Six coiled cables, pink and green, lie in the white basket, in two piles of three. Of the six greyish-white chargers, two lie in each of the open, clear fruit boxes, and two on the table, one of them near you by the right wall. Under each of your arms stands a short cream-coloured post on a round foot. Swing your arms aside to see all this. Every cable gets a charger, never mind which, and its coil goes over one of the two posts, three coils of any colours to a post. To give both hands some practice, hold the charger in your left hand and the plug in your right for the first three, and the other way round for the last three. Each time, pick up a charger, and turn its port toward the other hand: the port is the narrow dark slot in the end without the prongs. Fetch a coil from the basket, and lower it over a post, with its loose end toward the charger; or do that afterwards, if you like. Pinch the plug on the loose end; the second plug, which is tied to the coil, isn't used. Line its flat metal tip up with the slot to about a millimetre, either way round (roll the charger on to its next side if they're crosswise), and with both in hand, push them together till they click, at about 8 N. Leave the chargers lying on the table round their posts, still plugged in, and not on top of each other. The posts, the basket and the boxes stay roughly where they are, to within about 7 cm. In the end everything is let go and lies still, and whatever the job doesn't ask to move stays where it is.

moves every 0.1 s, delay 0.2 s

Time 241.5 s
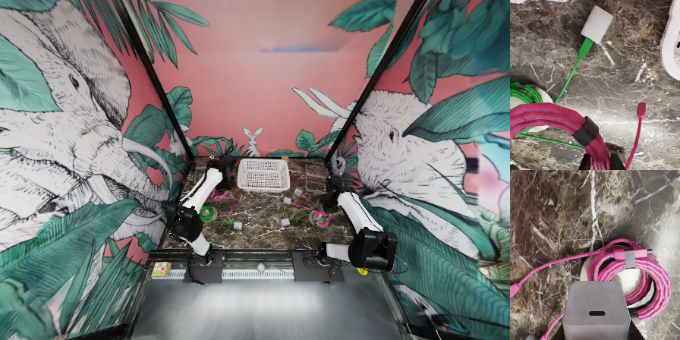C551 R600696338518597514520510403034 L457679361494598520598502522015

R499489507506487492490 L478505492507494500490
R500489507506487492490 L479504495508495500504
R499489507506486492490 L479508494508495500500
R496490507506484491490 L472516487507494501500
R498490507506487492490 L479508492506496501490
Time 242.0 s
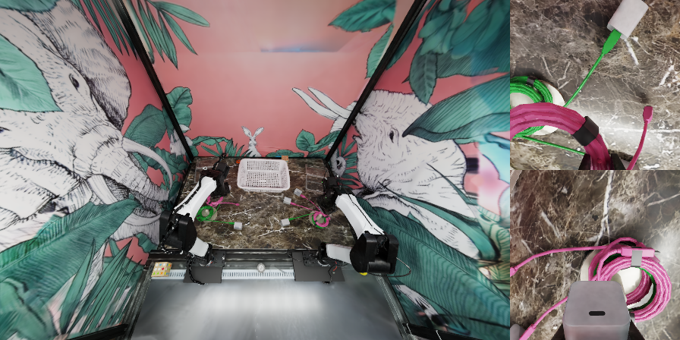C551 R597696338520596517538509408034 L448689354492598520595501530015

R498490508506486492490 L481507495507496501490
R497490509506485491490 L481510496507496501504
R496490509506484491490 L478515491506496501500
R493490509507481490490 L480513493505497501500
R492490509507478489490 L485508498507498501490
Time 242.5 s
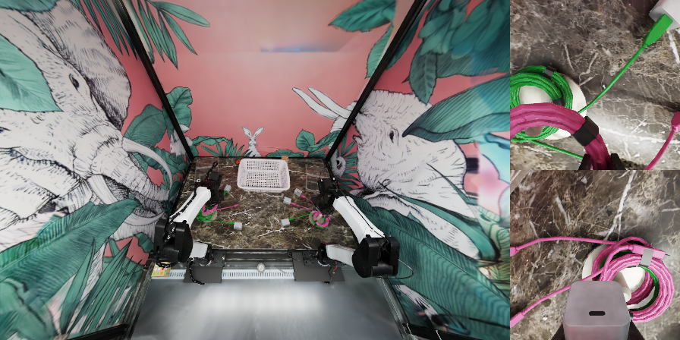C551 R592697338522595521556506417034 L439699347490598519593502538015

R490490509507475488490 L491500504507499501490
R489490511508474488490 L495495506506500500504
R489490512508474487490 L497490508506501500500
R489489512508475487490 L498490506505501500500
R488488513508475487490 L499490504504500501490
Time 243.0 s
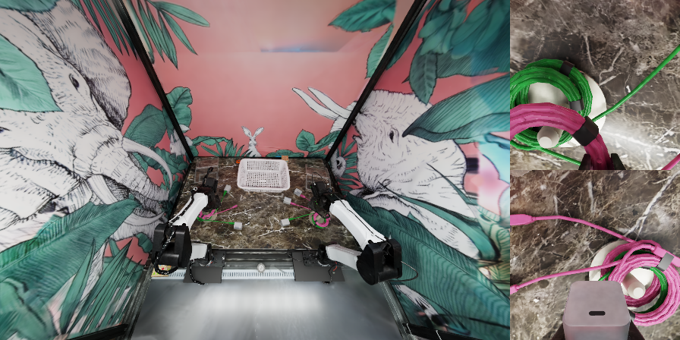C551 R586698338523593530581499441034 L436704345490597521592501540015

R488488513509475487490 L499491503504500501490
R488489513509475487490 L499492503503500501504
R487489513509475487490 L498494503
R486488514510475487490 L499496502
R485487514510475487490 L499497502501500501490
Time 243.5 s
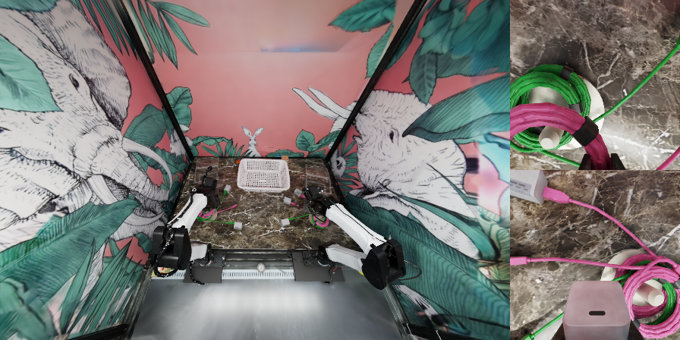C551 R580699339524590538594488468034 L436702346490597524592500539015

R485487514510476487490 L499497502
R485486515510476487490 L498497502501500501504
R485487515511476487490 L499497502
R484487514511476487490 L499498501
R483486514511476488490 L500499500500500500490
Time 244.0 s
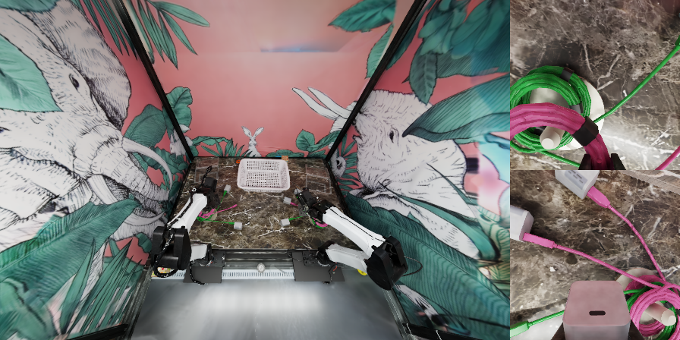C551 R573700339522585547597474500034 L435702346489596524592500539015

R482485515511476488490
R481485516512477488490 L500500500500500500504
R481485515512477488490
R480485515512477487490
R480485515512477487490 L500500499500500500490
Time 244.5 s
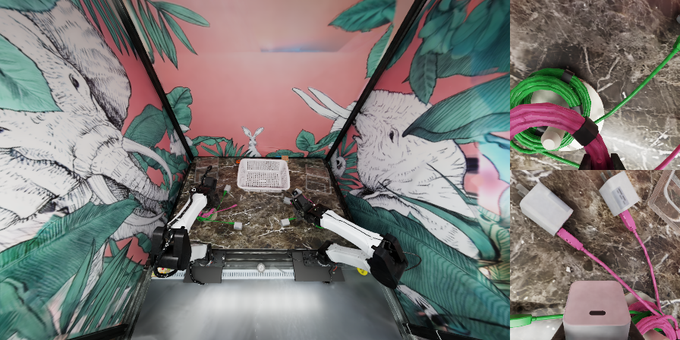C551 R566700340518581556586459530034 L435701347489596525592500539015

R479486515512477487490
R479487514512477487490 L500500499500500500504
R478487514512478487490
R477486514513478487490
R476486515513478487490 L500501499499500500490
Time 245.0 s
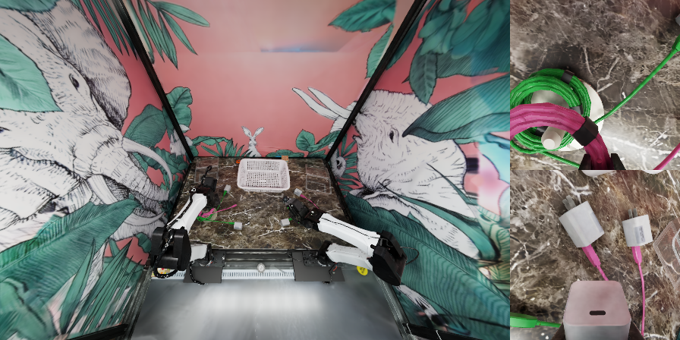C551 R558701341512574566562442554034 L435701347489596525592500539015

R476486514514478487490
R475485514514478488490 L500501499499500500504
R474485514514478488490
R474484515514479488490
R473484514515479488490 L500501500500500500490
